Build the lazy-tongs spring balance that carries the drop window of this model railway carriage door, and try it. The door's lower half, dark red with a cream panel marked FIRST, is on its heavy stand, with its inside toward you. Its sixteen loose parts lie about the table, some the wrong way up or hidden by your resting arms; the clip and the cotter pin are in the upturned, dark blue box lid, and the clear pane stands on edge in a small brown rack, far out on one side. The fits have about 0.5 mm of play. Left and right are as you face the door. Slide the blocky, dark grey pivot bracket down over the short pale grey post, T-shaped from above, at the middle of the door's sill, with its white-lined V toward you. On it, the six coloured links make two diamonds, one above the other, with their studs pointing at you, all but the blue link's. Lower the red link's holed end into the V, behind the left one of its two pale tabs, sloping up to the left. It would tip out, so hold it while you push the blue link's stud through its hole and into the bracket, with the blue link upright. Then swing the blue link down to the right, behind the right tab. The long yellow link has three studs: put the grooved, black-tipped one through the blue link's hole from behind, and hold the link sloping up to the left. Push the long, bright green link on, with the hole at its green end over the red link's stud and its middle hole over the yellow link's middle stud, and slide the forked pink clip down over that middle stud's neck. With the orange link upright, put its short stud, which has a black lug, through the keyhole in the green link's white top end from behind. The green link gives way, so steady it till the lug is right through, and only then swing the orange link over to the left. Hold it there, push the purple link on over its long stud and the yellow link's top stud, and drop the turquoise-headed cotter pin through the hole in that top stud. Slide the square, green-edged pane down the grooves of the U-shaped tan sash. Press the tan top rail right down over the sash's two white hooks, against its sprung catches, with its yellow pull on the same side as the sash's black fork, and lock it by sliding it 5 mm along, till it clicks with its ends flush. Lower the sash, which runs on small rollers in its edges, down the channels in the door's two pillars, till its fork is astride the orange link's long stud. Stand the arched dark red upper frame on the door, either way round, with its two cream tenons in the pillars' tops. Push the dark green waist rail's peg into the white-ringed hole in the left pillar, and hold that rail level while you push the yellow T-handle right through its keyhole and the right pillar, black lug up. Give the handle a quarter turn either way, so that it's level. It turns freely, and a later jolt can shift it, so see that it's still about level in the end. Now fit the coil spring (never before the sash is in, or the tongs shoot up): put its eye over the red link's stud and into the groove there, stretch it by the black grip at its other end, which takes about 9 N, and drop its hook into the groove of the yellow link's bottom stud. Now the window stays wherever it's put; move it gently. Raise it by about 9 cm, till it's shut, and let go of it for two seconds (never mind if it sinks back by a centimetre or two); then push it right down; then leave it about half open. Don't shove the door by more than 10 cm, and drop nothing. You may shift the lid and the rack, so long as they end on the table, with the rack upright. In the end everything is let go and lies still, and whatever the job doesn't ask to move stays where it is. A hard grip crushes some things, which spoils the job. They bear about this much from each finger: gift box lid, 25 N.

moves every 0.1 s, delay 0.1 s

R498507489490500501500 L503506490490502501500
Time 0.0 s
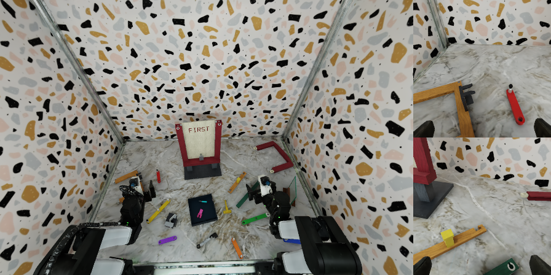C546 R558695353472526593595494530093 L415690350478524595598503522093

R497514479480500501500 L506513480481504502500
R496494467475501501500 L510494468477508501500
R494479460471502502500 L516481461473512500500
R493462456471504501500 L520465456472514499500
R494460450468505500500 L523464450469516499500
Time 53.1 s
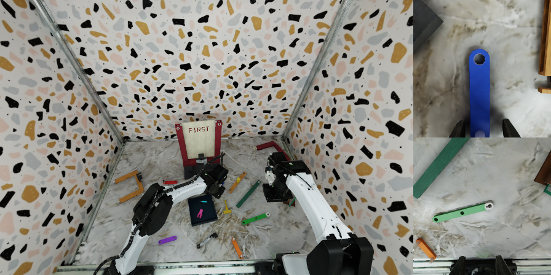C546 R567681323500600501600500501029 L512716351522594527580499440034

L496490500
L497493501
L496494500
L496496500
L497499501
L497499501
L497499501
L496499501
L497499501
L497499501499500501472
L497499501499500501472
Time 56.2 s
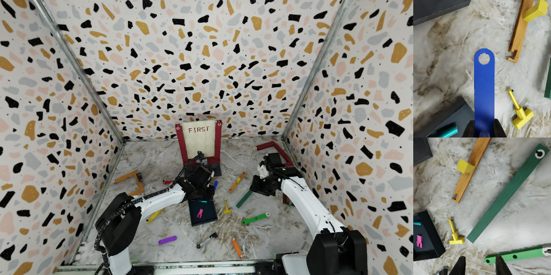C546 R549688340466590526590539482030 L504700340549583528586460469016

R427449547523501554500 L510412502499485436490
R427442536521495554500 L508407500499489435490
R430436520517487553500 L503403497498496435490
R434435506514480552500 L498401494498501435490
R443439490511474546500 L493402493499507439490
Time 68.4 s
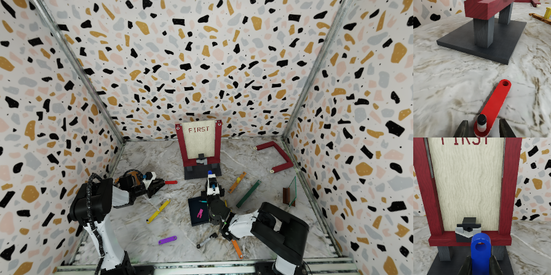C546 R501672351487496599599501513016 L435713362580529552555497416028

L503502506502498502500
L502500506502498502500
L501499506502498502500
L501499505502498502500
L501500505502498502500
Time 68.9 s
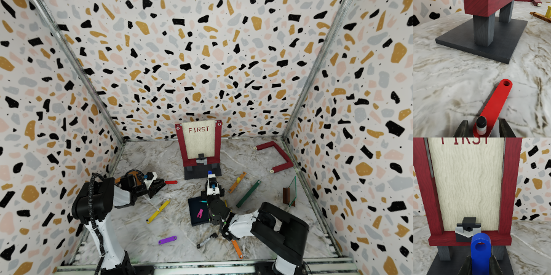C546 R501672351487496599599501513016 L436714363580529552555497417028

L501500504
L501500502501499501471
L500501500500499501471
L500501499499500501489
L500501499499500500493
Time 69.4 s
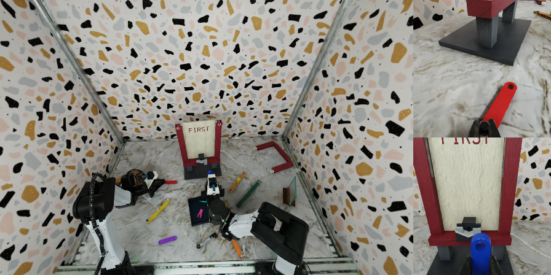C546 R501672351487496599599501513016 L436713364579530554556499417007

L500501499499500500493
L500501499499500500493
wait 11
L500496498
L500492497498500500493
L501478498500500500493
L502464500503500501493
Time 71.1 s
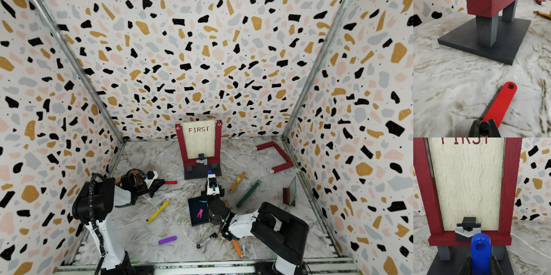C546 R501672351487496599599501513016 L436713363579531553556496418008

L509447503516502504493
L516439505527504507493
L528442504539506510493
L535446504549506513493
L539448503555507515493
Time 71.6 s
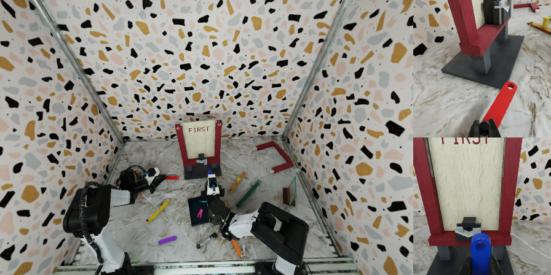C546 R501672351487496599599501513016 L442699363579527555552515416008

L539445504559507516493
L538441505562507515493
L538441503562506515493
L539445501561506515493
L539449500559506514493
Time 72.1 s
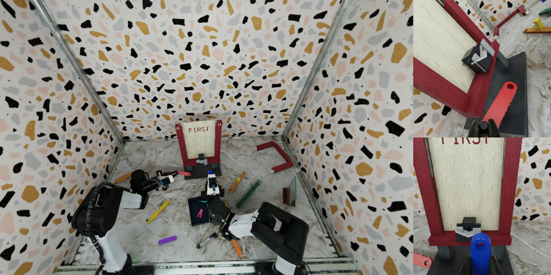C546 R501672351487496599599501513016 L460688362584510554533569436008

L538451501557506513493
L536452503555506512493
L529460502545504509493
L522466501535503506493
L511477501524501502493
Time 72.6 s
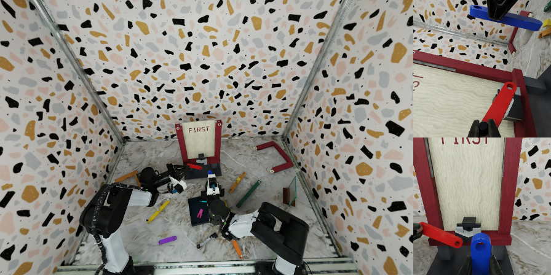C546 R501672351487496599599501513016 L475675362589495545514597482008

L504483502516500500493
L500487503511499499493
L500488502509499499493
L499487502508499498493
L499487502507499498493
